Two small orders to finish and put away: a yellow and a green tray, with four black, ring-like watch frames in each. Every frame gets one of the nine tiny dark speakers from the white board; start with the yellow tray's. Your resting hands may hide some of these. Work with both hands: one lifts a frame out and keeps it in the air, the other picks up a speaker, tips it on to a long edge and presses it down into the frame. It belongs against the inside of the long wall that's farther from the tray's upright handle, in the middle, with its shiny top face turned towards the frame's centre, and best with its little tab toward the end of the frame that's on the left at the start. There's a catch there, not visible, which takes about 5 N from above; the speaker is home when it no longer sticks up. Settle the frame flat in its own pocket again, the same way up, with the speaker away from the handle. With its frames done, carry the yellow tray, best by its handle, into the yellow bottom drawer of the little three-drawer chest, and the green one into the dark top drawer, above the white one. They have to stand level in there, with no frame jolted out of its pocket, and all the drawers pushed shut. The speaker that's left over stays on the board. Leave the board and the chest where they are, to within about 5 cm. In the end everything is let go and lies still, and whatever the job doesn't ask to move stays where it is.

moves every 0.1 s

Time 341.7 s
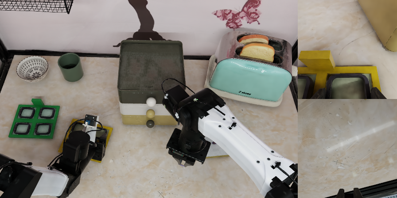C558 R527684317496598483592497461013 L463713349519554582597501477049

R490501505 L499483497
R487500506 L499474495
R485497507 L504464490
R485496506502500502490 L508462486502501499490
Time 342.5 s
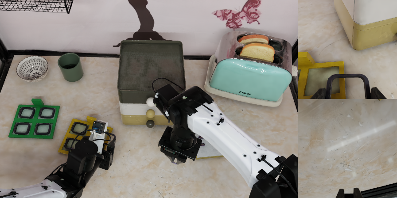C558 R522686319497598482592496462013 L472703339524551582596501471049

R487497505 L528487489511500495490
R486497505 L527487490512500495490
R487498505 L532489487512501495490
R487498504502500502490 L531489488512500494490
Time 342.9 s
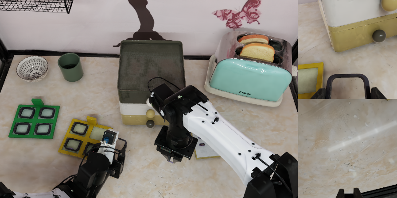C558 R520687320496598483592497462013 L482702334529543585594502467049

R488498504 L528487490512499494490
R487498504 L531487487512500494490
R486499505 L531486487513500493490
R486499505 L529487488512500494490
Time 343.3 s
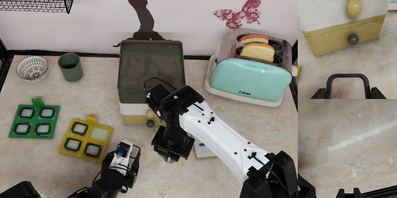C558 R518688320497598482593497463013 L494702328534535587593502463049

R487500505 L530487487512500494490
R487499505502501502490 L529485489512499493490
R487499505502501502490 L529484490512499493490
R489498505502501502490 L520483497510499494490
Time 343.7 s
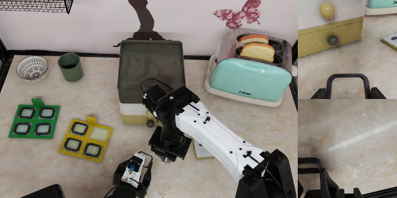C558 R516689321497598482593496463013 L503702322538527589592503460049

R489499504502501502490 L517482500509498494490
R489499504502501502490 L516484499508499495490
R488499504503501502490 L518487498507499496490
R488499504503501502490 L517490496506500497490
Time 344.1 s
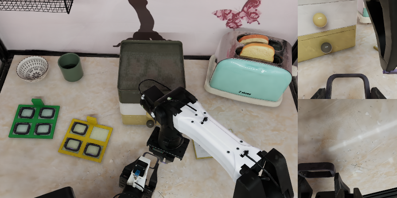C558 R515690321497598482593496462013 L507700320538521590592502460049

R489498504503501502490 L514491497506500497490
R491498504 L511491499505500497490
R490500505 L510492499505500498490
R488501504 L511491499505500498490
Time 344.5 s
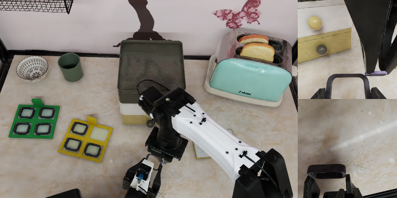C558 R514690321496598482592497462013 L509699319539517590592502460049

R487502504 L513492498505500498490
R487501504 L512493499504500498490
R490498505502500502490 L508494500503500498490
R491496505502501502490 L505494501
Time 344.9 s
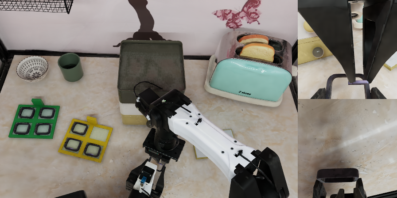C558 R512691321497598482593496462013 L511699318540515591592502460049

R492496505502501502490 L504495502
R494496503 L505496501
R494497503 L504496501
R495497502 L504497501
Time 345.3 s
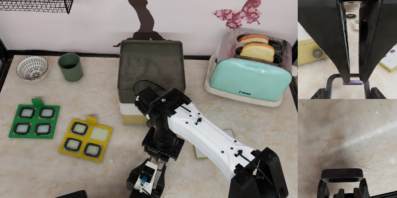C558 R511691321496598483592497462013 L512698319539514591592502460049

R496498502 L503497501
R498499501 L502499500
hold
hold
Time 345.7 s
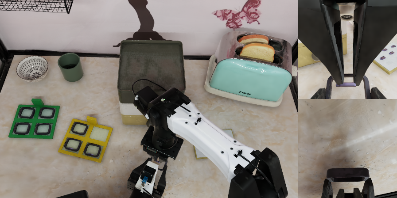C558 R510690322495599484592498461013 L512697319540513591592502460049

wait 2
R499504498
R498507495
R498508494
R500509492
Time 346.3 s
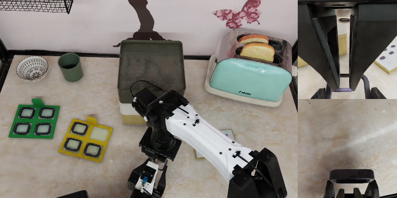C558 R509692321495599484592499462013 L512697319540513591592502460049

R501508493
R502507494
R503507496
R503507497
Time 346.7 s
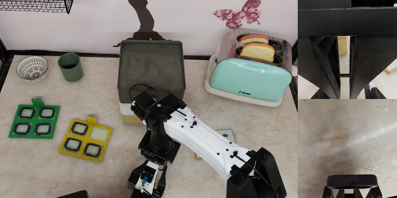C558 R509694320495599484592498461013 L512697319540513591592502460049

R503505498
R503503497
R503500497
R504500497
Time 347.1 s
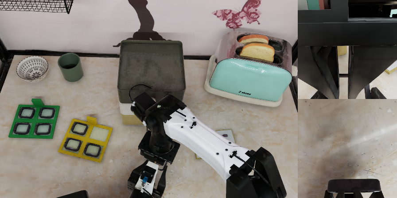C558 R509695321494599485592499461013 L512697319540513591592502460049

R504500496
R504500496
R504500497
R504498497
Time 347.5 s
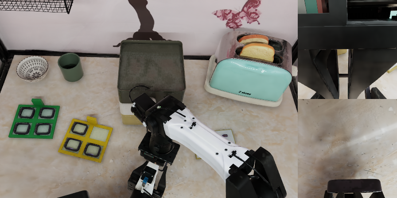C558 R509696320494598484592499461013 L513698318540514591591502460049

R503497498 L499498501
R503496498 L499497501
R503497499 L500497501
R503497499 L500497501
